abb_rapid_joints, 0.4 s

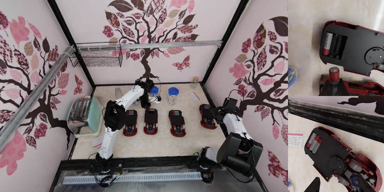R joints -30 69 44 -30 -1 45, 271 -457 131, 50 -28 -82, -85 -33 -40, 55. L joints -34 127 119 -76 5 48, 365 33 129, 5 -12 -99, -99 -12 -3, 13. Camera -150 49 860, 65 0 -76, -3 -100 -3
T_ROB_R: MoveAbsJ [-29.8,69.1,43.8,-30.2,-0.7,44.5], vmax, fine, tool0;
T_ROB_R: g_MoveTo 54.7;
T_ROB_L: MoveAbsJ [-33.9,127.2,118.8,-75.7,5.1,48.2], vmax, fine, tool0;
T_ROB_L: g_MoveTo 13.0;

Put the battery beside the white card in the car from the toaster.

T_ROB_R: g_MoveTo 55.1;
T_ROB_L: MoveAbsJ [-36.3,136.9,126.6,-74.8,7.1,59.5], vmax, fine, tool0;
T_ROB_L: g_MoveTo 0.0;
